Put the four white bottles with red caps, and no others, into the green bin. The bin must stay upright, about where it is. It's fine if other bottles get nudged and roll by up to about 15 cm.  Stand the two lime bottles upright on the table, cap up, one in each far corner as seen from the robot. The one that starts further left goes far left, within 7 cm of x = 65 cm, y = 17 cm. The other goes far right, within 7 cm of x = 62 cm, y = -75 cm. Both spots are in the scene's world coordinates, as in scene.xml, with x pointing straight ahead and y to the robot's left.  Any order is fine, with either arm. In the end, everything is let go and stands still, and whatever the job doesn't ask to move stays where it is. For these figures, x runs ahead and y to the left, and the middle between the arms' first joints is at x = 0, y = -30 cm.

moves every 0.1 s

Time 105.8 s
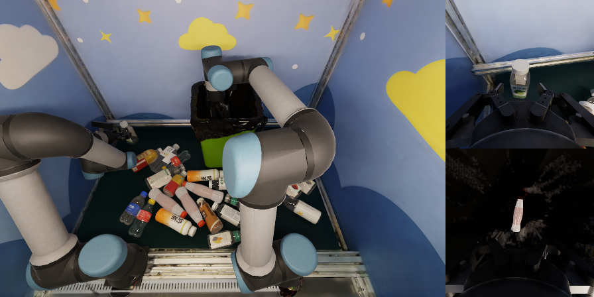C550 R497644416509599492564488424071 L365688435515558580598499483080

R481400477525506494500
R484409476523506496500
R490438482516505498500
R494460488510503499500
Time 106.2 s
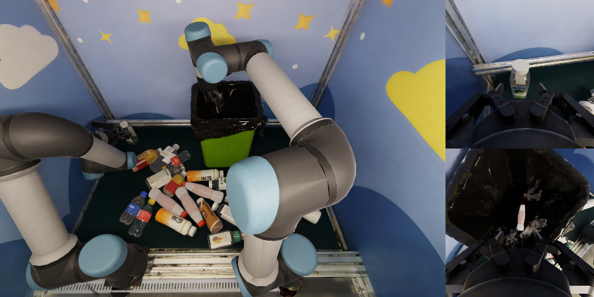C550 R493622411513599511560501420071 L365688435515558580598499483080

R497478493506502499500
R499490497503501500500
R500496499
hold
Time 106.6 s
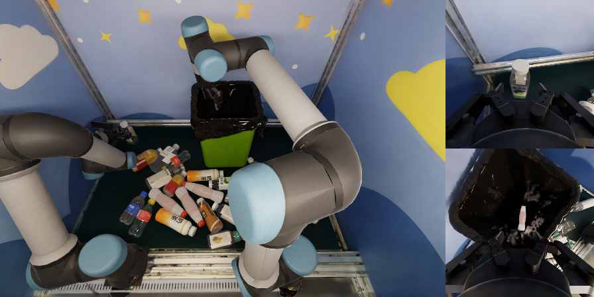C550 R492618409513598515559504419071 L365688435515558580598499483080

hold
hold
hold
R500502500
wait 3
R499502497500501500500
R497502490501505502500
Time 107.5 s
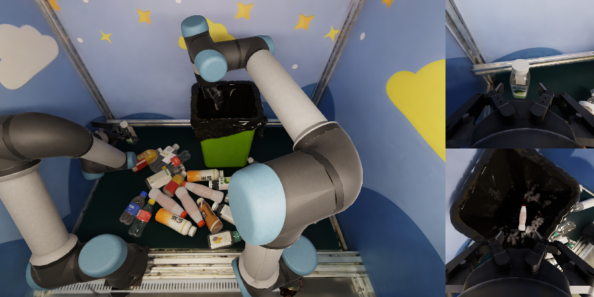C550 R492618409513598515558505419071 L365688435515558580598499483080

R493502479504510505500
R489502466506517509500
R486503453508523514500
R484506441509528518500
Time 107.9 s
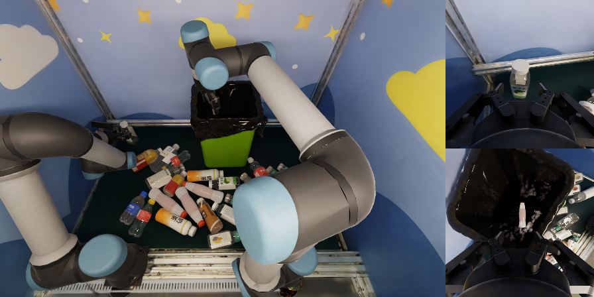C550 R490619402509598518547511413071 L365688435515558580598499483080

R483509432510532521500
R483513427509534522500
R484515425508534523500
R485517427507532523500
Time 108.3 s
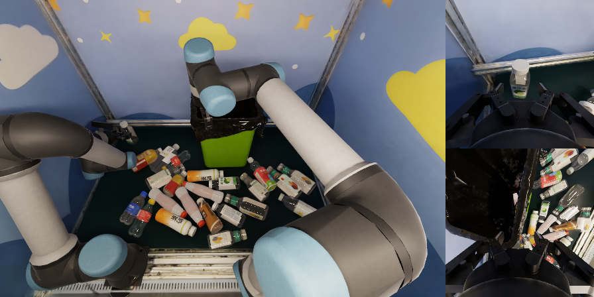C550 R486622386498597524519524405071 L365688435515558580598499483080

R488518434505529522500
R490517444504524519500
R493513458502518515500
R495508472501512510500
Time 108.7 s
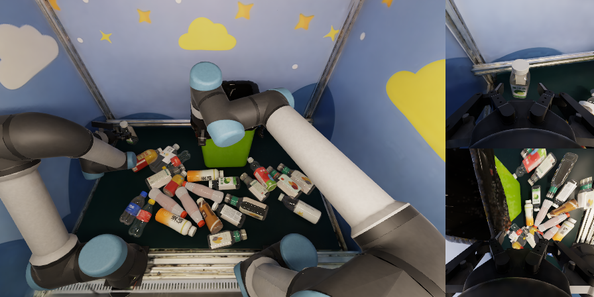C550 R484626372488595529495529404071 L365688435515558580598499483080

R497504483501507506500
R498502491501503503500
R499500496
R499499498
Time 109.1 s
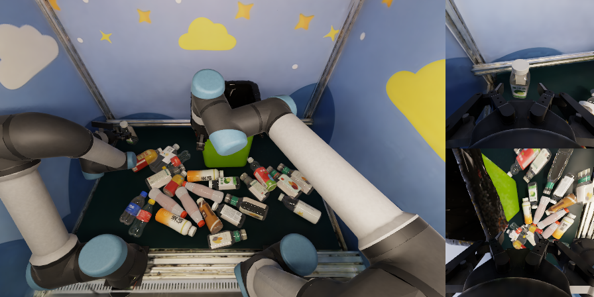C550 R483627369486594530489529405071 L365688435515558580598499483080

hold
hold
R496513501497502500500
R487550502491507499500
R478600499484513498500
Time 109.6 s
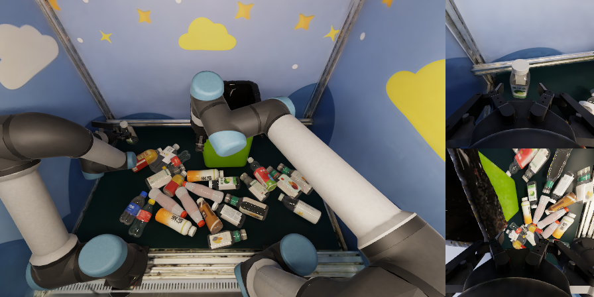C550 R482631369487595528488527404071 L365688435515558580598499483080

R472648490477519495500
R477630489480517496500
R480647475478520493500
R488608477484514494500
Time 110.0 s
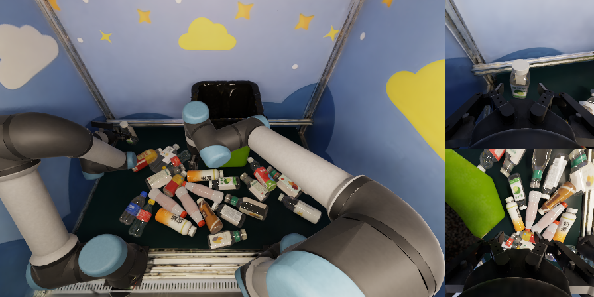C550 R476662367493599513474511404071 L365688435515558580598499483080

R492611469484515493500
R496593470487513493500
R498569476490510495500
R500545483493506496500
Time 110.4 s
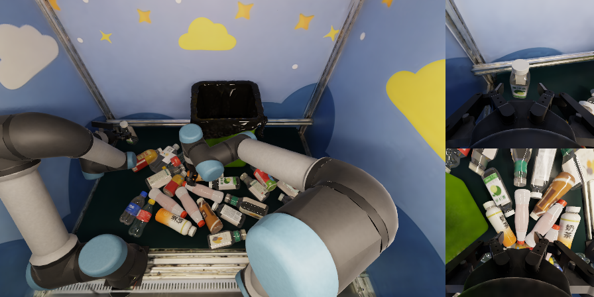C550 R474685360498600503464502407071 L365688435515558580598499483080

R501525490496503498500
R501513495498501499500
R500507498
R500504499
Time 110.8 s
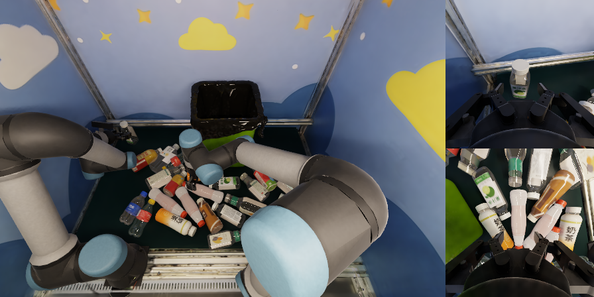C550 R474689358500600500462500407071 L365688435515558580598499483080

R500503500
hold
hold
hold
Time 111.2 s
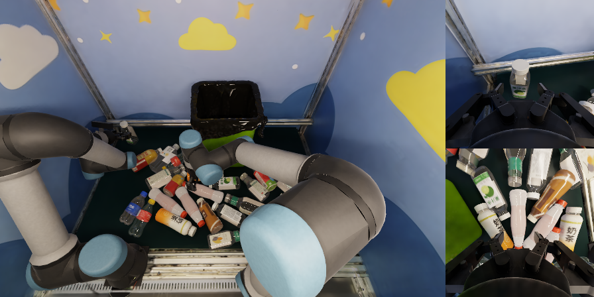C550 R474690358500600500462500407071 L365688435515558580598499483080

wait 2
R501505501
R501511502
R501516503
R502521503
R502523503
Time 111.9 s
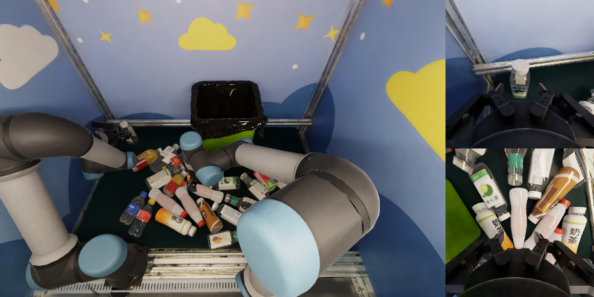C550 R474693358500600500463500407071 L365688435515558580598499483080

R502524502
R502525501
R501525501
R501519500
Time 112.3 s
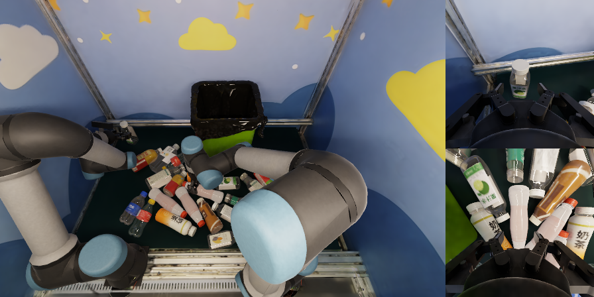C550 R475699359500600500463500407071 L365688435515558580598499483080

R501519500
R501520500
R501522500
R501523500
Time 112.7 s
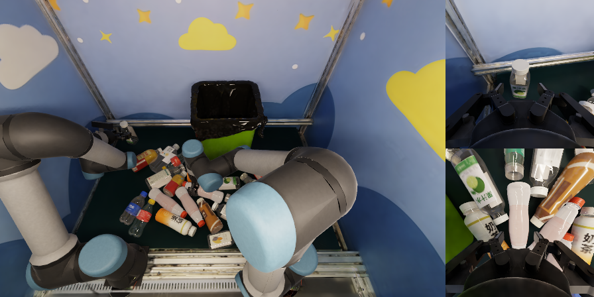C550 R475703359500600500463500407071 L365688435515558580598499483080

R502522500
R502521500
R502518501
R501516501
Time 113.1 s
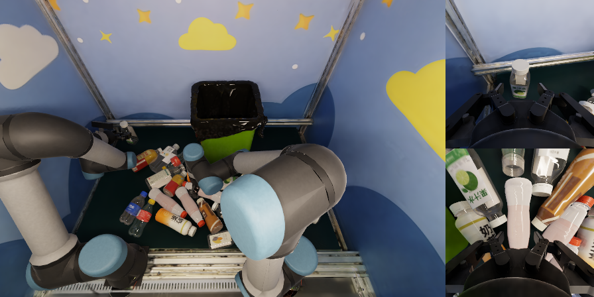C550 R475708358500600500463500407071 L365688435515558580598499483080

R501513501500500499460
R501510501500500499460
R501508501500500499460
R501506500
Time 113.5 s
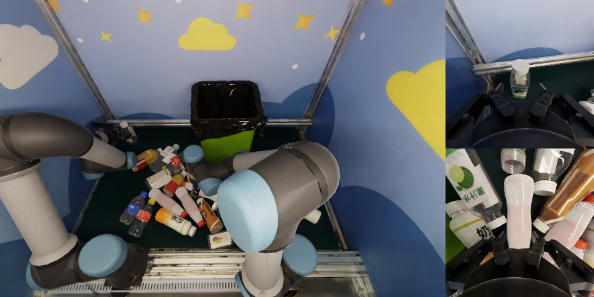C550 R475711359500600500463500407055 L365688435515558580598499483080

R501503500500500500460
R501501500500500500460
R501498499500500500460
R501495499500500500460
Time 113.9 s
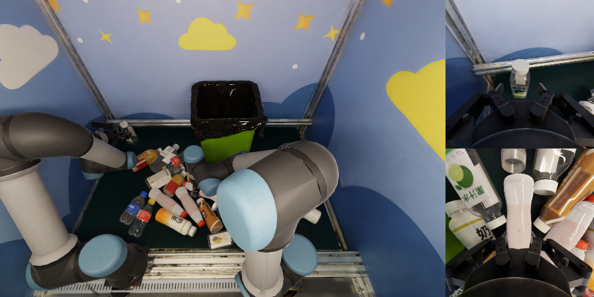C550 R475711359500600500463500407049 L365688435515558580598499483080

R501489499
R501484499
R501479500
R500476501
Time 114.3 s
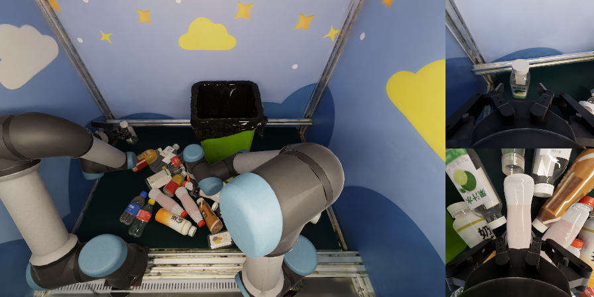C550 R475709358500600500463500407049 L365688435515558580598499483080

R499474501
R499473502
R499472502
R499472502
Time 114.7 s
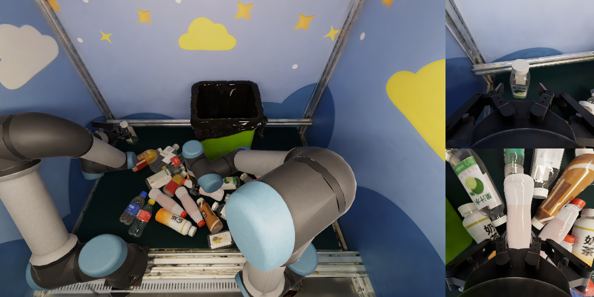C550 R475703358500600500463500407049 L365688435515558580598499483080

R499478502
R499484502
R499489502
R499493502
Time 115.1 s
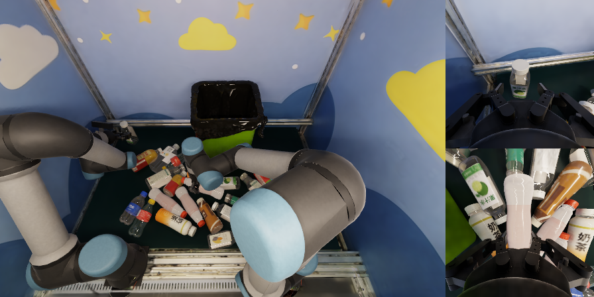C550 R475699358500600500463500407049 L365688435515558580598499483080

R499495502
R499497502
hold
hold
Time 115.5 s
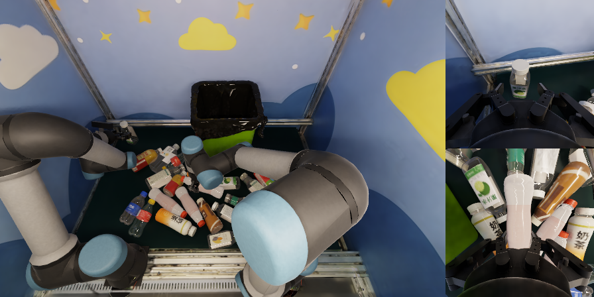C550 R475698359500600500463500407049 L365688435515558580598499483080

hold
R500502500
R500502500
R501502500
R501502499
R501502499
R501502499
R501502499
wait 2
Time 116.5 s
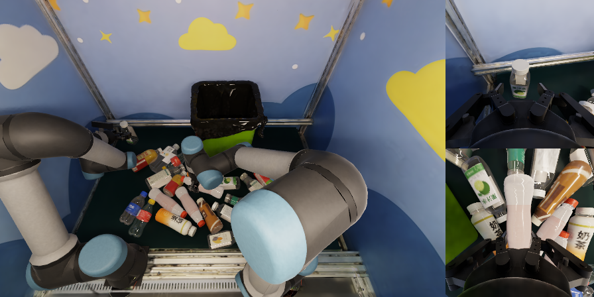C550 R475698359500600500463500407049 L365688435515558580598499483080

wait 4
R500491504500498500490
R501468515502494501490
R503434528506487502490
R508393540510480503490
R508403535509483503490
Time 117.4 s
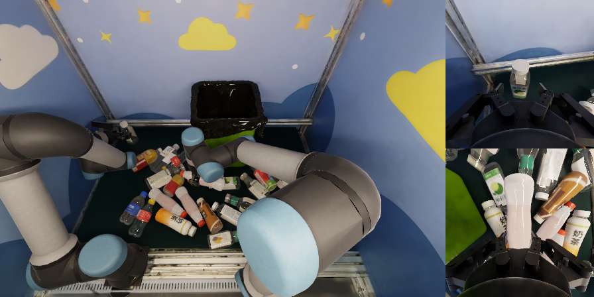C550 R476686364499600503471503404049 L365688435515558580598499483080

R516375535512478502490
R513403524509484501490
R522378519512480501490
R531360510514477500490
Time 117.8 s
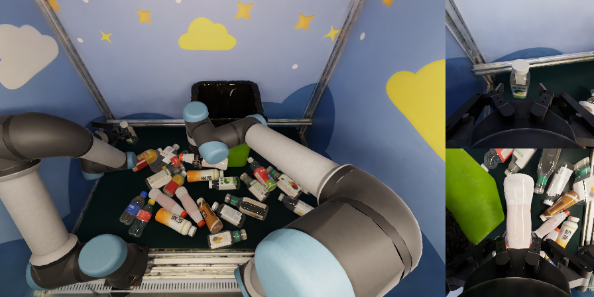C550 R479661371496599511486511402049 L365688435515558580598499483080

R528384506512481500490
R534376497513480499490
R534386489512481498490
R530403486510484498490
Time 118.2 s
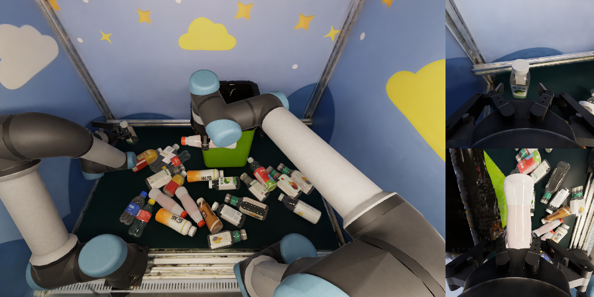C550 R487632371494598520503520402049 L365688435515558580598499483080

R523429488507488498490
R514455491505493499490
R508474495503496500490
R504485497
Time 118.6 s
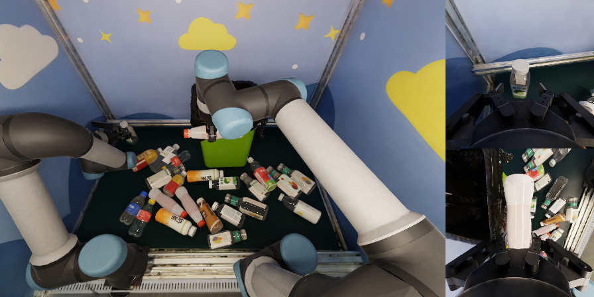C550 R491620369494597524511524404049 L365688435515558580598499483080

R502491499
R501493499
R500495500
R500497500
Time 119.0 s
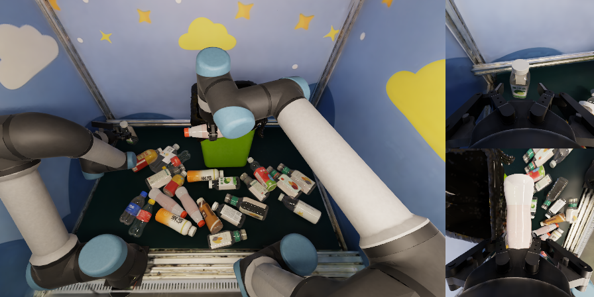C550 R492618368493597525511525404049 L365688435515558580598499483080

hold
hold
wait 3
R500499509498499499490
R503496531494495498490
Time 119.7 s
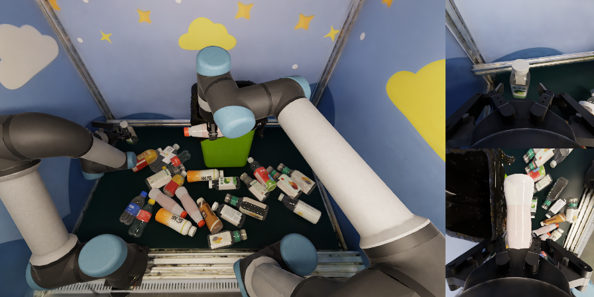C550 R492617369493597525512525404049 L365688435515558580598499483080

R509492561488489498490
R519491591482484499490
R529493611479481502490
R537497615479481504490
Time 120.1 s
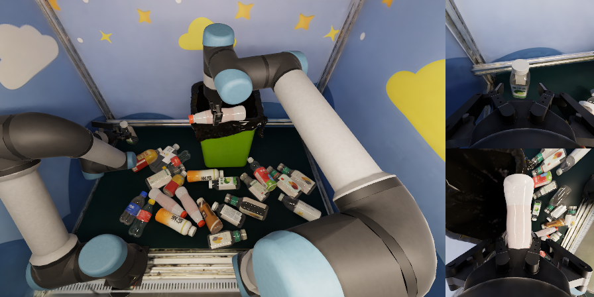C550 R495615387492599512523513403049 L365688435515558580598499483080

R536501597483484505490
R528503568488489505490
R518503541493493503490
R510503522496497502490
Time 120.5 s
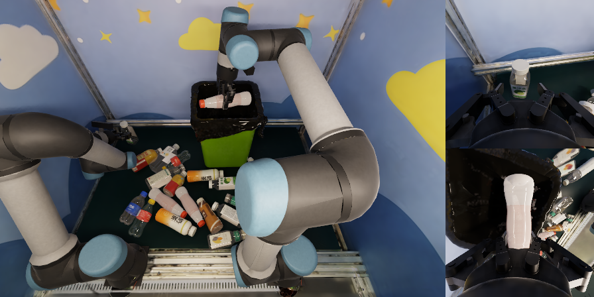C550 R502615406488599499533503405049 L365688435515558580598499483080

R505502510
R502502505
R501502502
hold
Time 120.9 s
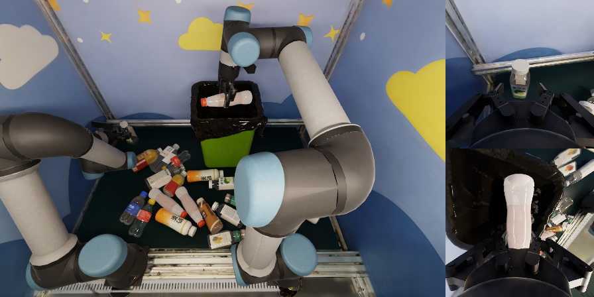C550 R503615408487599498533502406049 L365688435515558580598499483080

hold
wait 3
R498519505497497501490
R494567517488490503490
R491629525477481508490
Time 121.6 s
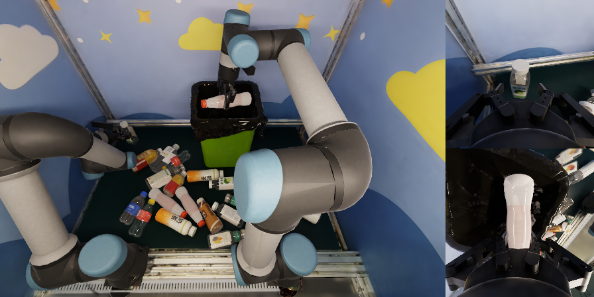C550 R502621410487599494536499407049 L365688435515558580598499483080

R492621522478483507490
R491659517472479512490
R494622509479484510490
R494637501476483512490
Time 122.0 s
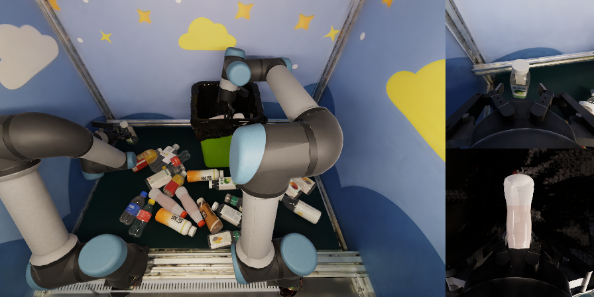C550 R500653415482594472551484415049 L365688435515558580598499483080

R496601497483488510490
R497591493484490509490
R499562494489493507490
R499540495493496504490
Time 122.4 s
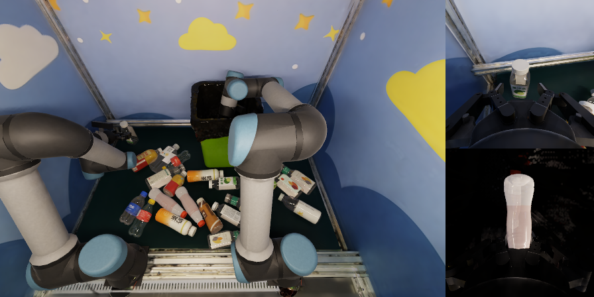C550 R500675414478588458560478423049 L365688435515558580598499483080

R500523496496498502490
R500512497
R500507498
R500504499
